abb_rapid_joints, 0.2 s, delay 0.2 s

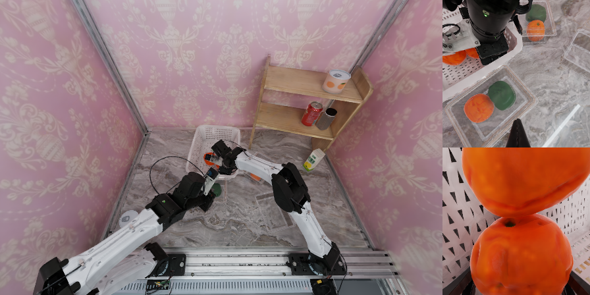R joints 43 138 115 -42 16 -35, 447 38 43, 49 5 -87, 84 -29 45, 85. L joints -41 60 41 -26 0 0, 233 106 165, 54 -47 -70, -65 -76 1, 0. Camera -53 66 798, 63 0 -77, 0 -100 0
T_ROB_R: MoveAbsJ [42.7,138.5,114.7,-41.8,16.2,-35.4], vmax, fine, tool0;
T_ROB_R: g_MoveTo 84.8;
T_ROB_L: MoveAbsJ [-40.6,59.8,41.4,-26.4,0.5,-0.1], vmax, fine, tool0;
T_ROB_L: g_MoveTo 0.0;

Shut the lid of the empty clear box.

T_ROB_R: MoveAbsJ [43.2,130.5,118.1,-49.9,16.4,-32.2], vmax, fine, tool0;
T_ROB_R: g_MoveTo 85.6;
